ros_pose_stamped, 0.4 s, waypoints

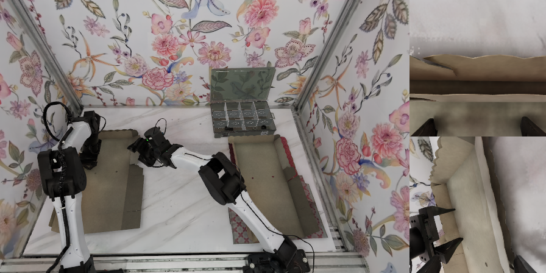R 470 193 55, 38 77 -52, -25 -46 -85, 69. L 478 393 19, 0 33 -94, 100 0 0, 79. Camera -108 -28 900, 60 -8 -79, -11 -99 2
right_pose: {position: {x: 0.4701, y: 0.1928, z: 0.0550}, orientation: {x: -0.848, y: 0.205, z: -0.106, w: 0.477}}
right_gripper: {position: 0.0694}
left_pose: {position: {x: 0.4784, y: 0.3931, z: 0.0187}, orientation: {x: -0.696, y: -0.698, z: -0.117, w: 0.119}}
left_gripper: {position: 0.0794}

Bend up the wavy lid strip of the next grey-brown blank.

right_pose: {position: {x: 0.4715, y: 0.1929, z: 0.0548}, orientation: {x: -0.847, y: 0.204, z: -0.109, w: 0.479}}
right_gripper: {position: 0.0703}
left_pose: {position: {x: 0.4769, y: 0.3918, z: 0.0095}, orientation: {x: -0.698, y: -0.698, z: -0.111, w: 0.118}}
left_gripper: {position: 0.0803}
